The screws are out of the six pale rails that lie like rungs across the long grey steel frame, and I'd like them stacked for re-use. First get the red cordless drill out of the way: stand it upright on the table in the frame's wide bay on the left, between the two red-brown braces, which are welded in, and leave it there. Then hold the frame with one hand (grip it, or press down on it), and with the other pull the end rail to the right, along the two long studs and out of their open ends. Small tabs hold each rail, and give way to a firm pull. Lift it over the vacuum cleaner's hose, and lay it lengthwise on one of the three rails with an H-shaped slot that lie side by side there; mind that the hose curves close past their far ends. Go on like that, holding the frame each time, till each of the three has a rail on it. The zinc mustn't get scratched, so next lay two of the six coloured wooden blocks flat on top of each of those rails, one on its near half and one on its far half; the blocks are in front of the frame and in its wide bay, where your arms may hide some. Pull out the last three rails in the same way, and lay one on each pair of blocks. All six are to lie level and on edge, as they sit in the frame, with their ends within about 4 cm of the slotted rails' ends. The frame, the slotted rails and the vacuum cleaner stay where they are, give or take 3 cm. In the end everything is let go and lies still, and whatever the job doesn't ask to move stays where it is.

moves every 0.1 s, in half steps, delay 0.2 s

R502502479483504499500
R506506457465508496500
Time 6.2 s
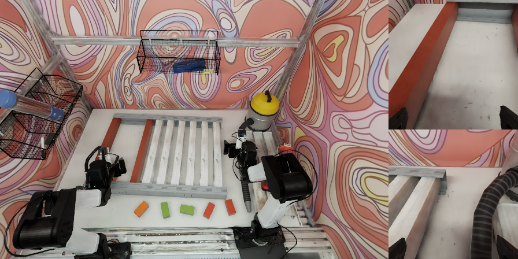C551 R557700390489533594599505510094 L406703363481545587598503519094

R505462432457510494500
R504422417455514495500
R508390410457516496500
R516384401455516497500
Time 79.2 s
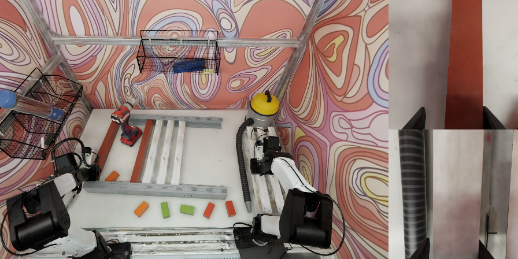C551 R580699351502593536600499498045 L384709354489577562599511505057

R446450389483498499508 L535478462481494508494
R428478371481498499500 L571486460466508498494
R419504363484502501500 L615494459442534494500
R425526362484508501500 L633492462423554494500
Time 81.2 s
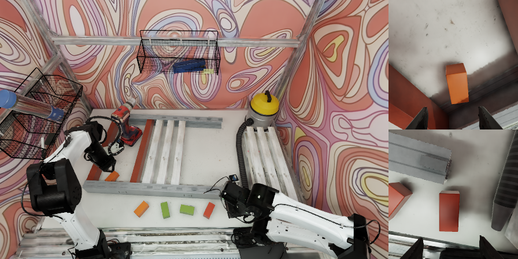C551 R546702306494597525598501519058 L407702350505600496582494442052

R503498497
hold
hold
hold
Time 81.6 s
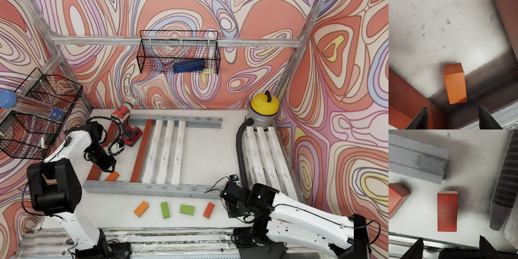C551 R547702306495597525598500519058 L407702350506600495581493442052

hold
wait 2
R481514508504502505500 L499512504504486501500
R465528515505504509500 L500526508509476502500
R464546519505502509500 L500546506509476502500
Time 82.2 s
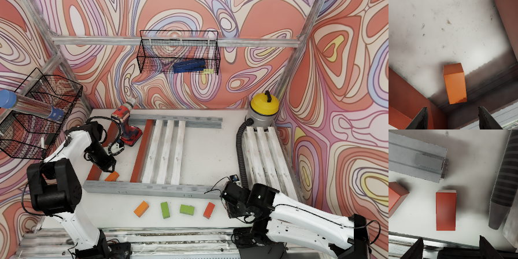C551 R547702306495597525598500518058 L407702350506600496581493442052

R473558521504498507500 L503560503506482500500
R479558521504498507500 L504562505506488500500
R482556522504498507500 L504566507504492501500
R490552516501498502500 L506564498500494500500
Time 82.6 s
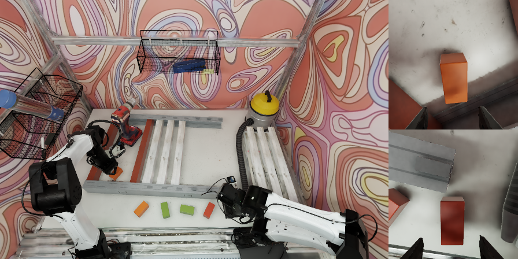C551 R545709308495596526599501517058 L407708350506600497585494449052

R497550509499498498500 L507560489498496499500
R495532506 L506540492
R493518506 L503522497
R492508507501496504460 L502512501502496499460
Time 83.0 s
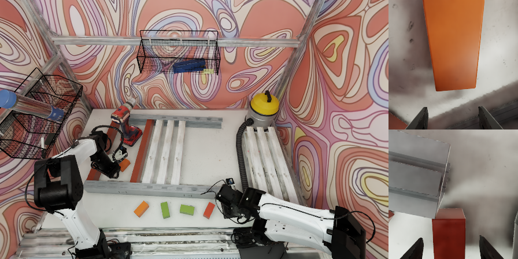C551 R546717309497597525599499516058 L408717348506600496586493450052

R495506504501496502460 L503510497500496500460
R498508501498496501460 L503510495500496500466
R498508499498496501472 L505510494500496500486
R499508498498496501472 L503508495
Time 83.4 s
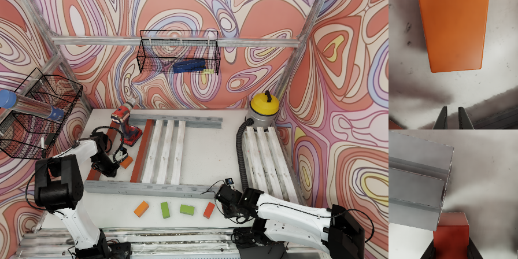C551 R545718310496596526599499516029 L408717349506600497586493450002

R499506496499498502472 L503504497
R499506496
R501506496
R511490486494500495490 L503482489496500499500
